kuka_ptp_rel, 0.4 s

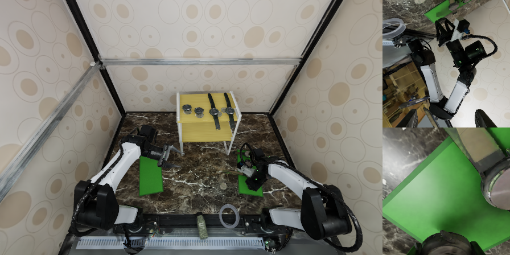R joints 10 74 37 -53 1 -32, 178 -278 42, -1 -2 -100, 66 -75 0, 44. L joints -11 78 62 -61 68 -72, 219 100 241, -10 -93 -36, 84 -28 48, 55. Camera -119 53 876, 64 0 -77, 0 -100 1

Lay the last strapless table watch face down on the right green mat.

R: PTP_REL {A1 0.13, A2 1.31, A3 -2.01, A4 3.28, A5 0.04, A6 0.16}
R: GRIP(38.4)
L: GRIP(54.0)
